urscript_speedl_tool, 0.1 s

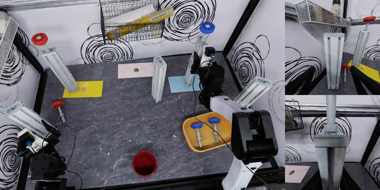R 253 620 575, -9 -3 100, 100 0 9, 30. L -416 627 211, -67 -4 74, 74 -1 67, 89. Camera 865, -1 87 50, 100 1 0

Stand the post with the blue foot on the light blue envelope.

speedl(in_tool([-0.012, -0.002, 0.001, 0.00, 0.00, 0.00]), a=5) # right
rq_move(224) # right
speedl(in_tool([0.000, 0.000, 0.000, 0.00, 0.00, 0.00]), a=5) # left
rq_move(9) # left
